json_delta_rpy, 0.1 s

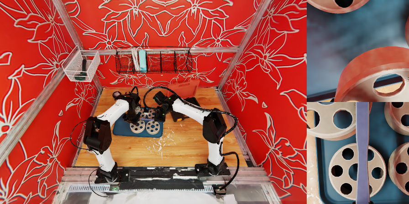R 310 21 122, 7 40 -91, 99 -17 0, 12. L 306 180 99, 1 0 -100, -43 -90 -1, 41. Camera -143 45 865, 64 -2 -77, -5 -100 -2

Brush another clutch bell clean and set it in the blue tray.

{"right": {"position": {"x": -2.4, "y": 2.8, "z": 7.8}, "rotation": {"roll": 1.2, "pitch": -0.1, "yaw": 0.4}, "grip": 0.00}, "left": {"grip": 0.22}}
